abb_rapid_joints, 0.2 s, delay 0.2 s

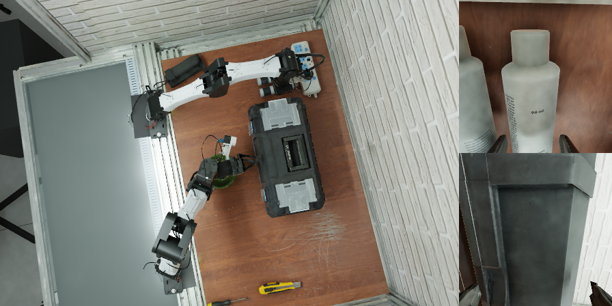R joints 60 115 56 50 52 -83, 353 51 143, 98 14 -11, 11 1 99, 94. L joints 5 152 147 -84 0 -3, 503 349 35, 1 0 -100, 13 -99 0, 46. Camera 260 -65 1332, 1 13 -99, 99 -12 -1
T_ROB_R: MoveAbsJ [60.5,115.0,55.6,50.4,52.1,-82.5], vmax, fine, tool0;
T_ROB_R: g_MoveTo 94.0;
T_ROB_L: MoveAbsJ [4.7,151.8,147.0,-84.3,0.0,-2.5], vmax, fine, tool0;
T_ROB_L: g_MoveTo 45.7;

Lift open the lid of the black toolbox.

T_ROB_R: MoveAbsJ [58.2,116.3,57.1,51.1,49.4,-84.2], vmax, fine, tool0;
T_ROB_R: g_MoveTo 94.2;
T_ROB_L: MoveAbsJ [4.9,136.5,135.2,-86.1,0.0,-2.4], vmax, fine, tool0;
